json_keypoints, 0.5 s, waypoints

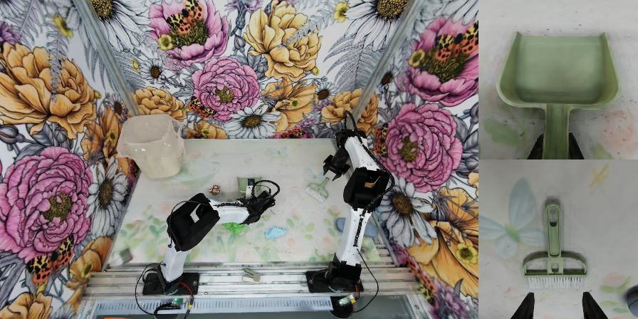R 424 -385 90, -7 7 -100, -71 -70 0, 41. L 338 -4 29, 73 -1 -68, 0 -100 1, 19. Camera -125 56 884, 64 -1 -77, -1 -100 0
{"right": {"points": [431.6, -392.8, 209.2, 445.3, -363.3, 89.7, 402.0, -406.2, 89.7]}, "left": {"points": [249.8, -3.0, 110.8, 338.0, -23.4, 29.5, 338.0, 15.7, 29.2]}}

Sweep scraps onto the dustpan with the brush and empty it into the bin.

{"right": {"points": [431.6, -392.8, 209.2, 445.7, -363.0, 89.7, 401.6, -406.5, 89.7]}, "left": {"points": [247.8, -0.5, 106.6, 334.7, -9.0, 23.7, 334.7, 11.0, 24.0]}}
